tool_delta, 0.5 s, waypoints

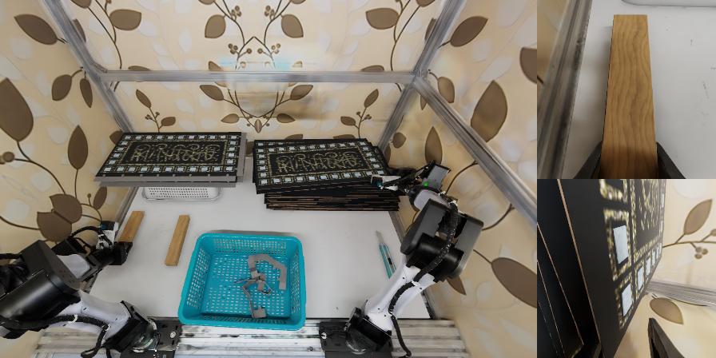R 464 652 560, -13 47 88, 3 -88 47, 35. L -536 779 328, 1 71 71, 100 -1 -1, 36. Camera 798, 0 77 64, 100 1 0

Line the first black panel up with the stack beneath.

R499496474532490496508 L500500500500500500484
